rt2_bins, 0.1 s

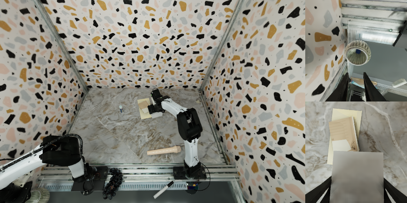R 434 -100 85, 38 14 -91, 31 -95 -2, 85. L -114 525 157, -9 18 -98, 13 -97 -19, 32. Camera -132 -58 884, 63 -2 -77, -1 -100 2

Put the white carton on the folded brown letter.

0 135 134 127 127 126 133 31 128 128 128 128 128 128 170
